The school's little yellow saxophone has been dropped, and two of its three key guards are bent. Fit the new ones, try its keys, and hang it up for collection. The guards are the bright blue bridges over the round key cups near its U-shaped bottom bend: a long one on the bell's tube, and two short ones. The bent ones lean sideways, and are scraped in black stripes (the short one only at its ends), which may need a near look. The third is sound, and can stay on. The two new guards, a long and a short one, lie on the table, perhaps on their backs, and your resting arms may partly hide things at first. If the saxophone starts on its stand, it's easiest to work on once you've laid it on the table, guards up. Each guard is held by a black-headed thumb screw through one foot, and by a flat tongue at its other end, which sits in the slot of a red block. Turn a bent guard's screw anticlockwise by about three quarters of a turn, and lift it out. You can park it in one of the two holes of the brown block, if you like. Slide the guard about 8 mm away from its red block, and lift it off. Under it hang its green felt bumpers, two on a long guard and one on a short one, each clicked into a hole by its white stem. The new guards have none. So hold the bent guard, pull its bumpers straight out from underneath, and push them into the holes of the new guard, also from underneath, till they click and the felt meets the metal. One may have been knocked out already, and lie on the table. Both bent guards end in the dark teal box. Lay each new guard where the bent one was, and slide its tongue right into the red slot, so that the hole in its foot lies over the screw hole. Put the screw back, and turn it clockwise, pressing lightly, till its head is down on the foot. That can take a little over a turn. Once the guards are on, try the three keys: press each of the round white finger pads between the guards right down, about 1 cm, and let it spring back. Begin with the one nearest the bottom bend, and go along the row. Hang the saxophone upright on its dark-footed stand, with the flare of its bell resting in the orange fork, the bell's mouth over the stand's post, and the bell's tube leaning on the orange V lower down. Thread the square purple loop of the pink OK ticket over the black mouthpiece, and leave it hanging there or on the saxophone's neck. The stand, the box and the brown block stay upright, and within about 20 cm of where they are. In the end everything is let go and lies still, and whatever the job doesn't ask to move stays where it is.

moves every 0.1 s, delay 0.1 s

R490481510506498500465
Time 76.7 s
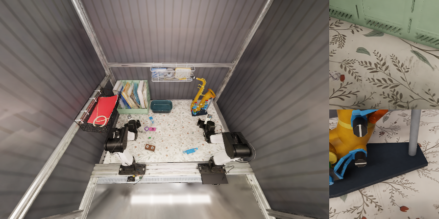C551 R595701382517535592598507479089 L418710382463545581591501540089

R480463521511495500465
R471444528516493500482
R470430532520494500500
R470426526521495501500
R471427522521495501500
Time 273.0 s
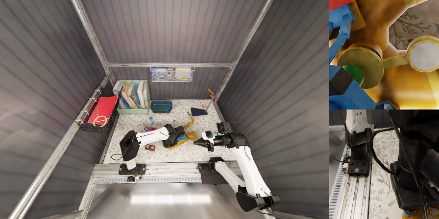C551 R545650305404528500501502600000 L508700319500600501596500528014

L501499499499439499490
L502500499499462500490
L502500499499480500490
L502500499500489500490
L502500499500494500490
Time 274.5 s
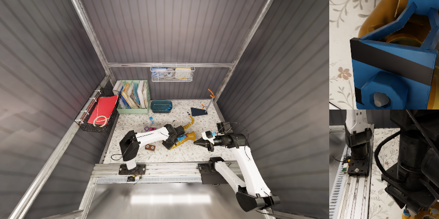C551 R545650305404528500501502600000 L509700318502600500575499567025

L498498500502573502500
L498498500502576502500
L498498500502577502500
L497498500502578502500
L497498501502578502500
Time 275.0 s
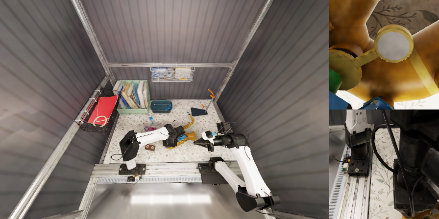C551 R545650305404528500501502600000 L509700318502600500599498489025

L497498501502578502500
L497498501502578502500
L498498501502578502500
L498498502502579502500
L498498502501558502500
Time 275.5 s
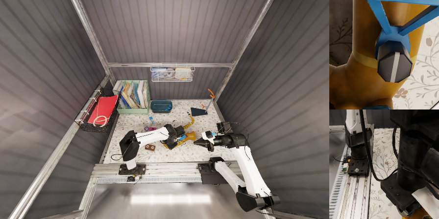C551 R545650305404528500501502600000 L510700319502600500552498415025

L498498502501537502500
L498498502501519502500
L498497502501510502500
L498497503501506502500
L498497502501504502500
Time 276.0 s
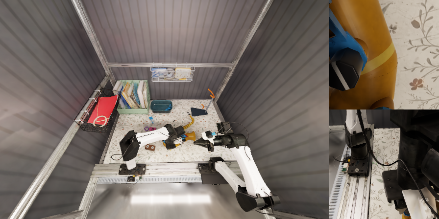C551 R545650305404528500501502600000 L509700319502600500516499401025

L499497502
L500497502
L501498502
hold
hold
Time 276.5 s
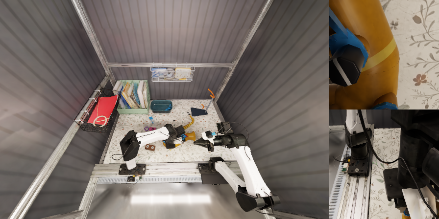C551 R545650305404528500501502600000 L509699319500600500513500401025

hold
L500500500500499500474
L500500500500499500474
L500500500500499500486
L500500500500499500486
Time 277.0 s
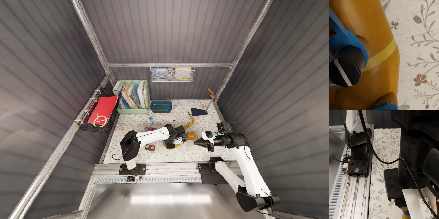C551 R545650305404528500501502600000 L509699319500600500513500401015

L500500500500499500486
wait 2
L500499500500477500490
L500499500500455500490
L500499500499436500490
L500499500499427499490
L500499500499422499490
L500499499499420499490
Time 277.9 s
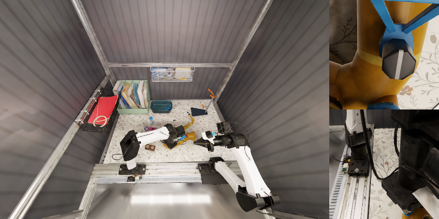C551 R545650305404528500501502600000 L509699319500600501565501424015

L500499498499419499490
L500499498499418499490
L500499499499418499490
L500499499499418499490
L500499498499418499490
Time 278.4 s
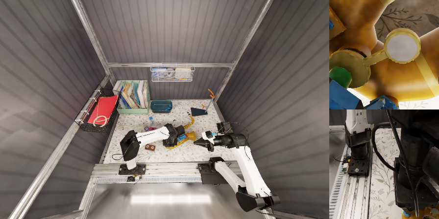C551 R545650305404528500501502600000 L509699319499600500600501510015

L501499498500418499490
L501494498500440499490
L501489498500462499490
L501476498500481498490
L500466498500491499490
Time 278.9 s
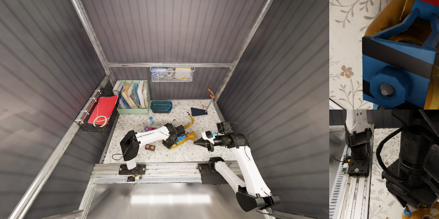C551 R545650305404528500501502600000 L509697319500600500565500576015

L498472496499496499490
L496483495
L491495492498500502490
L492497492
L494497493
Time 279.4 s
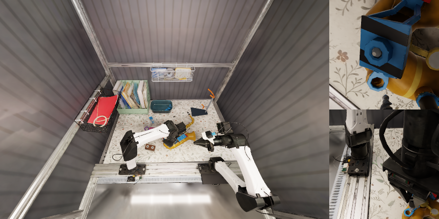C551 R545650305404528500501502600000 L511690320502600501561498579015

L494497494
L495497495
L496498496
L497499497
L498500498
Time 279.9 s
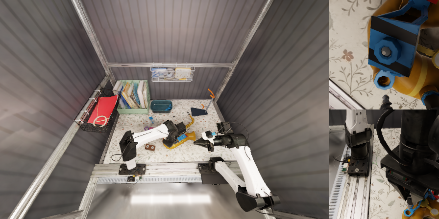C551 R545650305404528500501502600000 L509689319501600500561499579015

hold
hold
hold
L486484504
L473466507500502501490
L461470510500503500490
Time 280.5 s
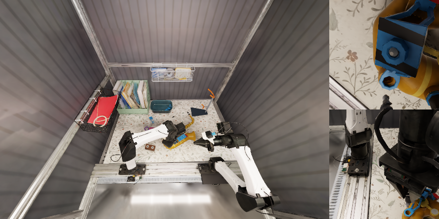C551 R545650305404528500501502600000 L508688318500600499561500579015

L455480512501505499490
L453496510500506501490
L456513504499508502490
L462522504500508502490
L466526504501508500490
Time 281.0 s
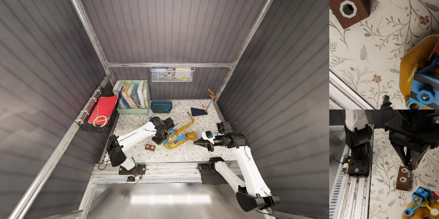C551 R545650305404528500501502600000 L489684320499600499563501578015

L482517507502506498490
L485517508503506496490
L486518508504506496490
L482522505503505497490
L485518506503505497490
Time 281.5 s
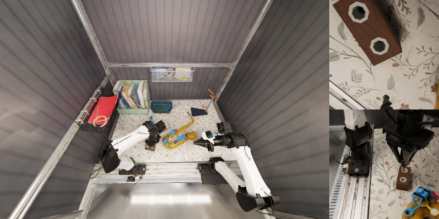C551 R545650305404528500501502600000 L477693318498600497567504574015

L494512508504504497490
L498511509504504497490
L501511509504503497490
L500512509503502498490
L501511509503501498490
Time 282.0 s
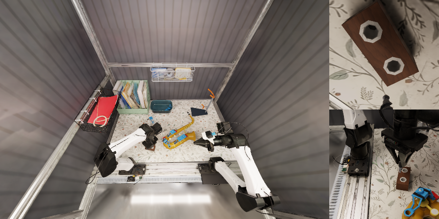C551 R545650305404528500501502600000 L473698317499600498569503572015

L502509509503501498490
L501509509503501498490
L501509508503501498490
L501509508503500498490
L502505508503500498490
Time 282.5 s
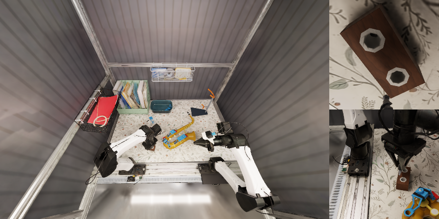C551 R545650305404528500501502600000 L472702317499600498570502571015

L503502509503500498490
L503500509503500498490
L502500508
L502500508
L502501508
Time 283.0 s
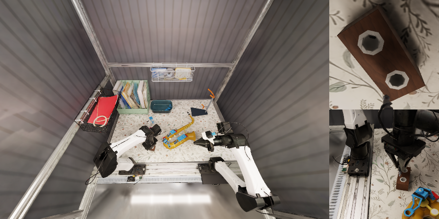C551 R545650305404528500501502600000 L472703318500600498570501571015

L502501507
L501501504
L501501502
L500501501
hold
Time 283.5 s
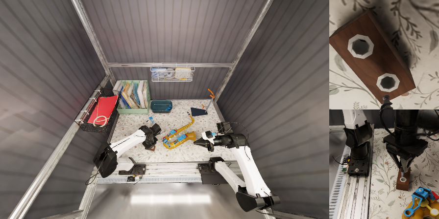C551 R545650305404528500501502600000 L473703319501600501570499571015

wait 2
L499504501
L499506501
L500507501
L500508501
L500509502
L500508502
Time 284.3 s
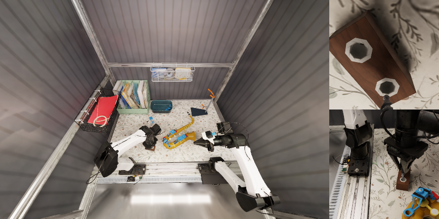C551 R545650305404528500501502600000 L473705320501600500570499571015

L500509502
L501509502500500501490
L500510501
L500507501
L500504501
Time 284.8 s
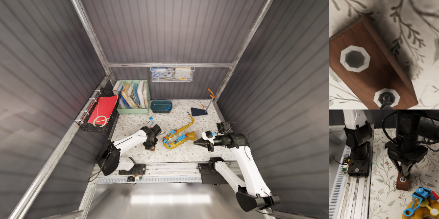C551 R545650305404528500501502600000 L473708320501600500570500571015

hold
hold
hold
hold
L499502499
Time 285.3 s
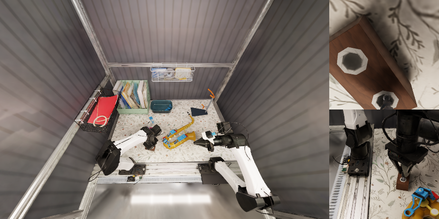C551 R545650305404528500501502600000 L473709320501600500570499571015

L499502499
L499503499
L500503500
L501504500
L501504500
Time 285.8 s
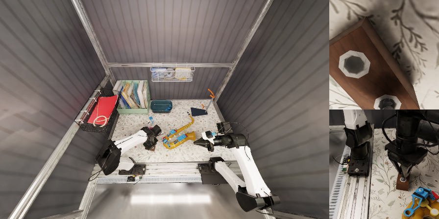C551 R545650305404528500501502600000 L472710320500600500570500571015

L501506500
L500508500
L501509500
L501508501
L501504501
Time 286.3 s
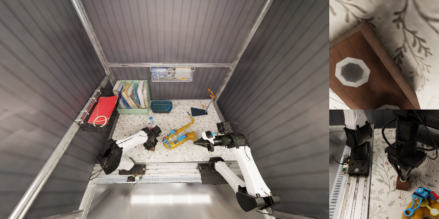C551 R545650305404528500501502600000 L472712320500600500570500571015

L501502501
hold
hold
hold
L500500500500501500516
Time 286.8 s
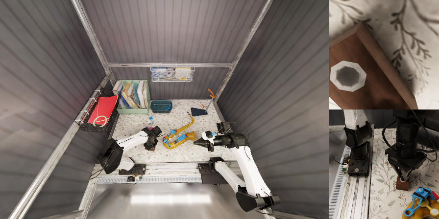C551 R545650305404528500501502600000 L473713320500600500570500571015

L500500500500501500516
L500500500500501500514
hold
hold
hold
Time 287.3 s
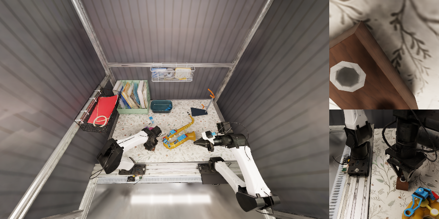C551 R545650305404528500501502600000 L473713320500600500571500571029

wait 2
L501486500
L502473500
L515461504505500496500
L527454509511500493500
L537453508514499489500
L541454507515498487500
L542454505515496485500
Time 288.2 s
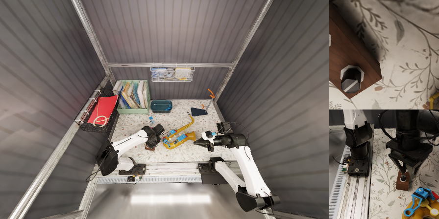C551 R545650305404528500501502600000 L481701323507599509573489568029

L544452504515495483500
L536462505512495485500
L526473506509495488500
L518483507506495491500
L516486506505496492500
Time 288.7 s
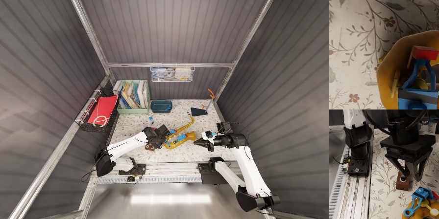C551 R545650305404528500501502600000 L493691322519596522569471566029

L517486505505497491500
L517487505505498491500
L514488504504498493500
L511489504503498494500
L508490503503499495500
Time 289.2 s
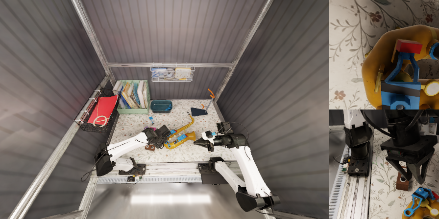C551 R545650305404528500501502600000 L496690323523594525567466566029

L508490503503499495500
L507490502502499496500
L507491502502499496500
L506491502502499496500
L505491502502499496500
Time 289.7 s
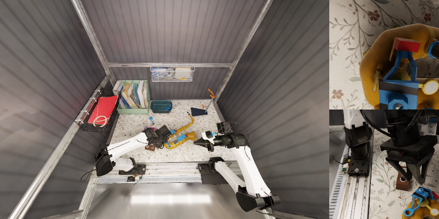C551 R545650305404528500501502600000 L497690323524594525566465567029

L504492502502500497500
L502494501
L501497501
hold
hold
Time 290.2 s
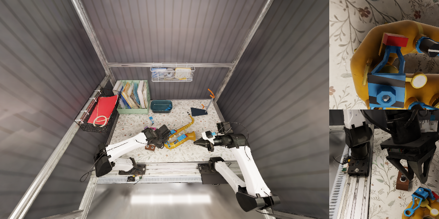C551 R545650305404528500501502600000 L498688324527593527564462566029

hold
L501507503500500500529
L503514506500500500529
L504520508500500501516
L503527507
L501527504499501503500
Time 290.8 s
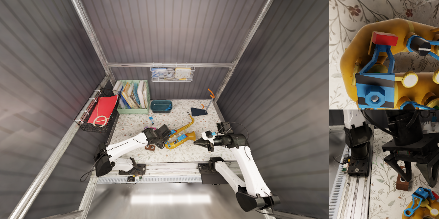C551 R545650305404528500501502600000 L500688325529591529563459566058

L500524504499501503500
L499521504
L499521504499501503500
L498523503498501503500
L497522503498501503500
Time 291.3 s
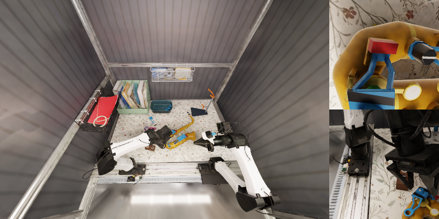C551 R545650305404528500501502600000 L502693327529591529564459565058

L497522502498500503500
L497520501498501503500
L496518500497501503500
L496516499497501504500
L495515498497501504500
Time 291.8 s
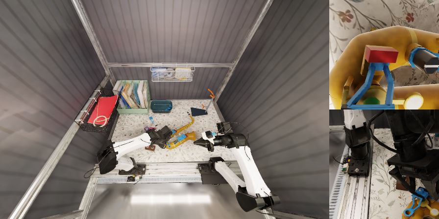C551 R545650305404528500501502600000 L503695328530591530564458565058

L495515497497501504500
L495514498497501503500
L495512498498500503500
L496508498
L499503498
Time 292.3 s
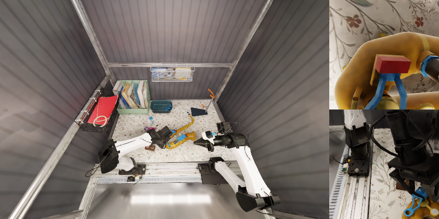C551 R545650305404528500501502600000 L501698328527592528565461565058

hold
hold
hold
L500501500499500500460
L500501500499500500460
L500500500500500500460
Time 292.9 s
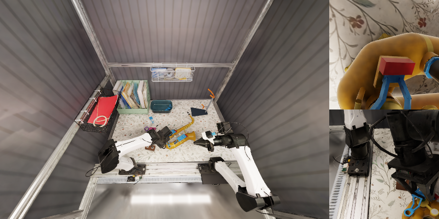C551 R545650305404528500501502600000 L501699328527592528565461565036

L500500499500500500469
L500500499500500500469
L500500500500500500469
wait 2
L502500497499501499490
L504500495
L504500494
L505500493
L506500491
L507500490
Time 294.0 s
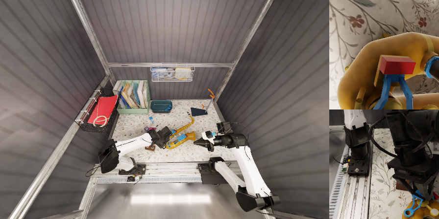C551 R545650305404528500501502600000 L501699327527592528565461566031

L505500492
L503500495
L501500497
L501500497
L501500497
L501500497
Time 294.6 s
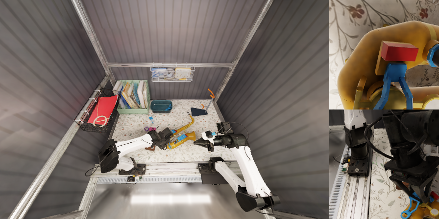C551 R545650305404528500501502600000 L503699325527592527565461565031

L501500498
hold
hold
R497499515504499500540 L500498500
R493498529508498501540 L499496502
